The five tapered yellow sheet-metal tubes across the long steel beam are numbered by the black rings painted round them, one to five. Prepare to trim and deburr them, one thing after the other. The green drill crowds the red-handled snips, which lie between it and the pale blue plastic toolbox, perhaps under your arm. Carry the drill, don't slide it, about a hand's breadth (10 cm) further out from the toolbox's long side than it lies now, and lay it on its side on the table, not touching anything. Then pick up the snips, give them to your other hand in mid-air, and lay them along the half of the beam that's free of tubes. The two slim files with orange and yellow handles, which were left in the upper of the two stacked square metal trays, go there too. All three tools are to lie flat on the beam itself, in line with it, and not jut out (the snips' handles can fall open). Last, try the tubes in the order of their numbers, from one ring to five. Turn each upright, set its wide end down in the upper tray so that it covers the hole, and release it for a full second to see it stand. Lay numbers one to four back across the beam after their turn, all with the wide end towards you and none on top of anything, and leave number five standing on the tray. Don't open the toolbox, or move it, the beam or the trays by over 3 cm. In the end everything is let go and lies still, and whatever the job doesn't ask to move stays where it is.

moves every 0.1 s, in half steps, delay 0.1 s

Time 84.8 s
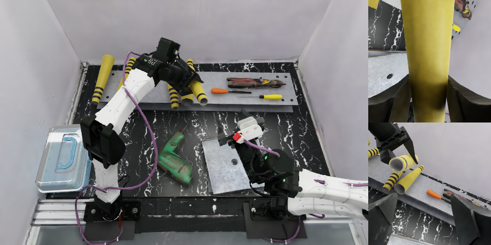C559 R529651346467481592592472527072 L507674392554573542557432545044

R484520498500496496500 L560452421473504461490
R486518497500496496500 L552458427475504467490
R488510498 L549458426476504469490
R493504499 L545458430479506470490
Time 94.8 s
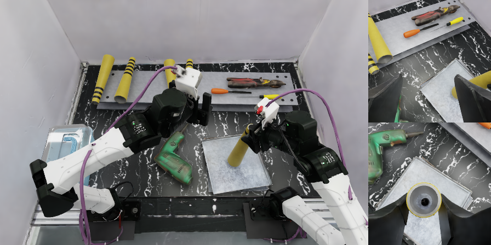C559 R545675343441547565574500568035 L507650358554527580584488447071

L481498495521492515500
L482498494521492513500
L480502493518492512500
L485506495513492510500
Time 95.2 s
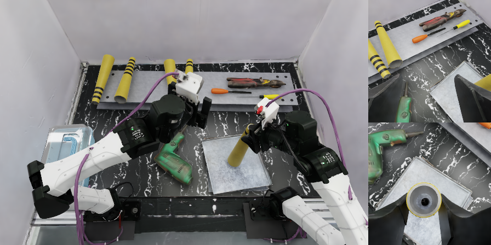C559 R545675343441547565574500568035 L505648356552521583585499447071

L488508498508494508500
L494512500504494505500
L496518500502496504500
L497518499
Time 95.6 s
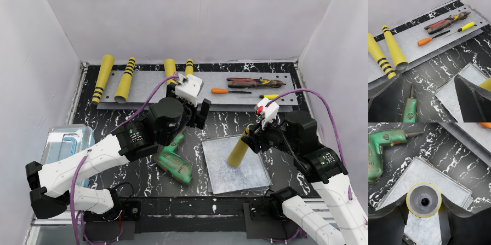C559 R545675343441547565574500568035 L504647356550518585586503449072

L497520499
L497516499
L497508499
hold
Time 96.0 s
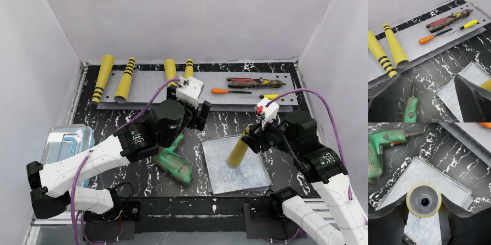C559 R545675343441547565574500568035 L504649356549519585586504449072

hold
hold
hold
hold
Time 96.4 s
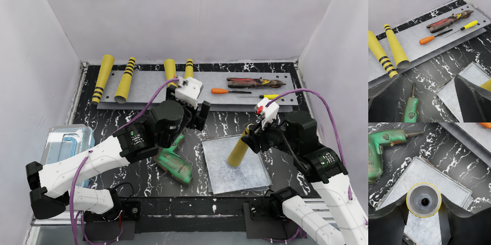C559 R545675343441547565574500568035 L503649356549519585586504450072

hold
R498504501501500497490
R497510499
R495516498502500495490
R495514498504500494490
R494510500505500496490
R497504503506502500490
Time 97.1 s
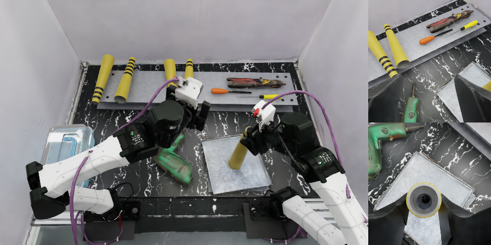C559 R545678343441551563573499568035 L503649356549519585586504450072

R500502506507502501490
R500502504
R500500504
R497500503
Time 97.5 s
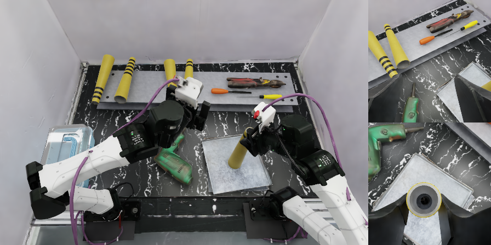C559 R545679342441548565573498568035 L503649356549519585586504450072

R498498505
R497496503
R500496504502502499514
R499496503
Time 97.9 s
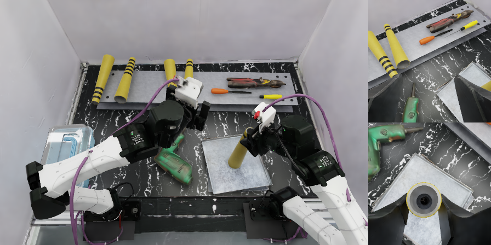C559 R545679342441548565573497568035 L503649356549519585586504450072

R499496503
R498498501500500500491
R500500500500500500489
R499500498498500501492
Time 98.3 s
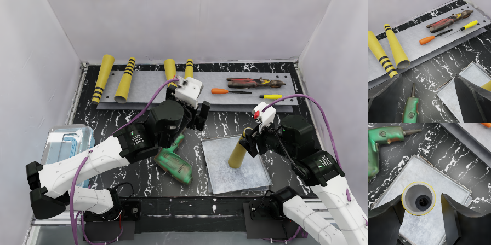C559 R545678343442547566574496567042 L503649356549519585586504450072

hold
hold
hold
R499502498500500500540
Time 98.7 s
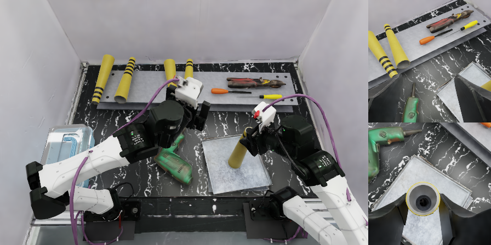C559 R545678343442547566574497567038 L503649356549519585586504450072

R501502497499500498540
R501502497499500498530
R502502499
hold
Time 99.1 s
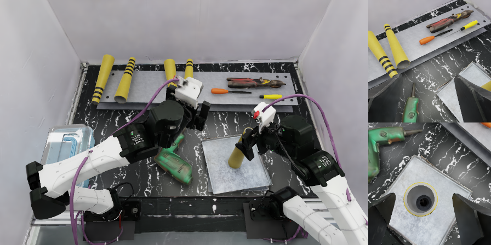C559 R545678343442547566574497567077 L503649356549519585586504450072

hold
hold
hold
hold
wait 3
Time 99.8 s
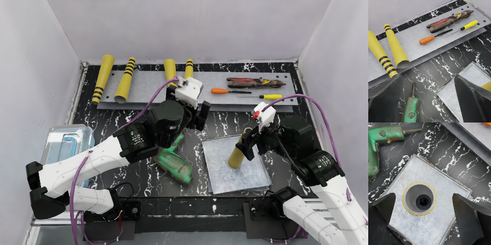C559 R545678343442548566574497567077 L503649356549519585586504450072

hold
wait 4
R500496500501498502460
R500496500501498502460
R500496500501498502460
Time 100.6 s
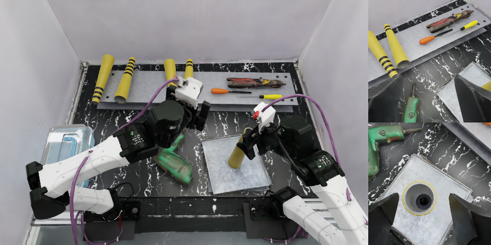C559 R545678343442548566574497567054 L503649356549519585586504450072

R500498500501500502460
R500498500500500500465
R500498500500500500466
R500498500501500502466
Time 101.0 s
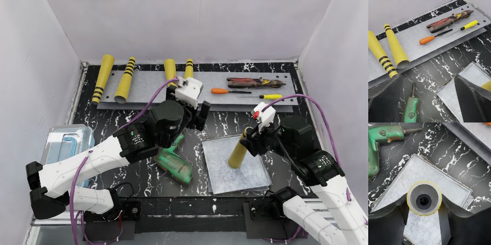C559 R545678343442548566574497567035 L503649356549519585586504450072

hold
hold
R496482502497500503490
R493468503492500506490
R486438508483500511490
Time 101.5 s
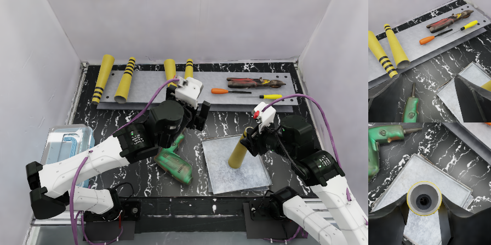C559 R545678343442549565574498567035 L503649356549519585586504450072

R481416512477502518490
R480422508475502519490
R472430516470502521490
R467444525462500524490
